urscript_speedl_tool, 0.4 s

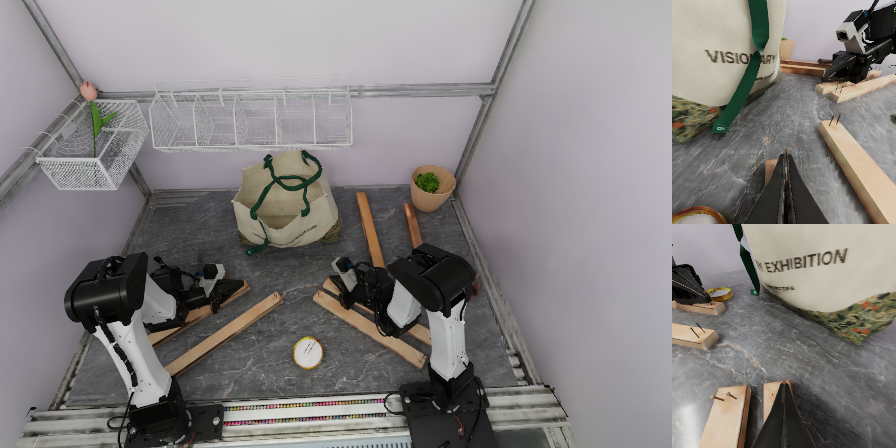R 7 814 461, -72 34 60, 64 0 77, 0. L -266 814 442, 85 21 48, 49 -1 -87, 1. Camera 855, 1 77 64, 100 -2 0

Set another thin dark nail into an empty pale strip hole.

speedl(in_tool([0.000, 0.000, 0.000, 0.00, 0.00, 0.00]), a=5) # right
rq_move(255) # right
speedl(in_tool([0.002, -0.002, -0.001, 0.01, -0.08, 0.01]), a=5) # left
rq_move(255) # left
